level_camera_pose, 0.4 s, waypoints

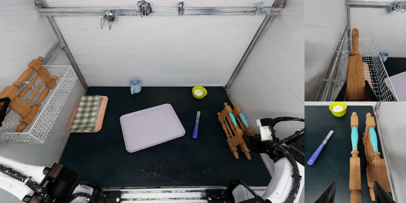R 473 607 287, -2 65 76, 100 0 2, 58. L -480 332 277, -2 23 97, 100 -2 2, 26. Camera 795, 0 77 64, 100 0 0
R618652322498565576600500502058 L380583319498523597600498502026

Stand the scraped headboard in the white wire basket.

L381585320500521598600500500000
